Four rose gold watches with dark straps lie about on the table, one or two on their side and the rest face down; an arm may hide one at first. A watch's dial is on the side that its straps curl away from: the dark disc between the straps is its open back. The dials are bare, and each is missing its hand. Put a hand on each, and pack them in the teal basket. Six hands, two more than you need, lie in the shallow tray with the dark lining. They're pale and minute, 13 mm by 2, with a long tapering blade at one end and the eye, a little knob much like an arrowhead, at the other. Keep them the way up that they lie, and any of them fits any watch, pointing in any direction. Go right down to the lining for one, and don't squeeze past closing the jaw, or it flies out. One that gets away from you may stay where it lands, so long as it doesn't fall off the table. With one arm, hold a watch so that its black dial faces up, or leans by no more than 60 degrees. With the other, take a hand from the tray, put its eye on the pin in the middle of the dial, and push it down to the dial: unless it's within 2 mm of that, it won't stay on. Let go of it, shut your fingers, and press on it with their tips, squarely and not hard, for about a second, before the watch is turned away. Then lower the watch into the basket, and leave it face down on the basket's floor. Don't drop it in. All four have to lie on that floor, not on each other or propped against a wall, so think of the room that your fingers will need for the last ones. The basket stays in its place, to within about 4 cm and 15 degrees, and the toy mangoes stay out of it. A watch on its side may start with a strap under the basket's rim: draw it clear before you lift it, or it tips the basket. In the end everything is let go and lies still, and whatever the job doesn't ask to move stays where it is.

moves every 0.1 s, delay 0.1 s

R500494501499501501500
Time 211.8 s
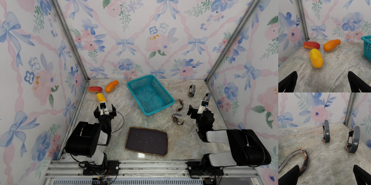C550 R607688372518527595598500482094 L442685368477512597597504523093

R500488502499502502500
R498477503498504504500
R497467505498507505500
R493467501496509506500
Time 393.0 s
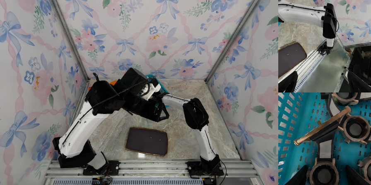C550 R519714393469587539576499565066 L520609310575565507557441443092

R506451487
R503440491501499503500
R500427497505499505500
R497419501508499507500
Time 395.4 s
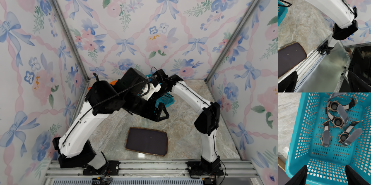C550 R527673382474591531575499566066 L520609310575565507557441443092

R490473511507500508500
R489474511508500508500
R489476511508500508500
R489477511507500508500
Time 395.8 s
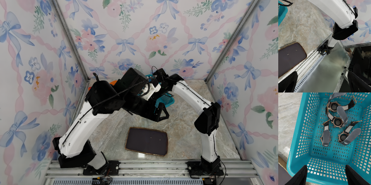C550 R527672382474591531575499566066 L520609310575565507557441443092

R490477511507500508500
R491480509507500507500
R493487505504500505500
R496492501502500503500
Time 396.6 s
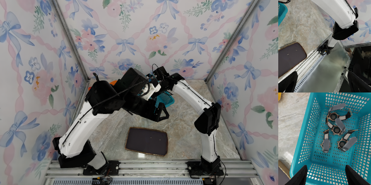C550 R525668385469588537575499566066 L520609310575565507557441443092

R501495498
R501496498
R501498499
hold
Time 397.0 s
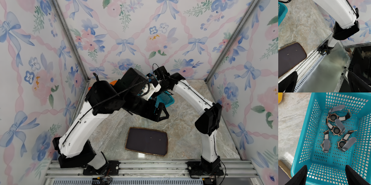C550 R525666385468587537575499566066 L520609310575565507557441443092

R501502500
R500503500
R500502500
R500503499
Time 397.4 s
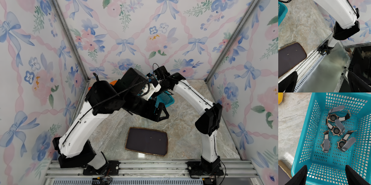C550 R525666385468587538575499566066 L520609310575565507557441443092

R501502500
R501502500
R501502500
R500502499
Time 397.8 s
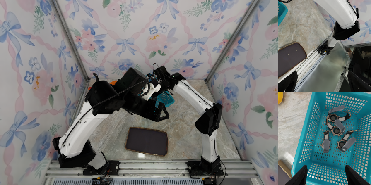C550 R525666385468587538575499566066 L520609310575565507557441443092

R500502499
R501502500
hold
hold
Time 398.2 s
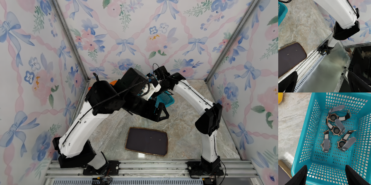C550 R525666385468587537575499566066 L520609310575565507557441443092

done
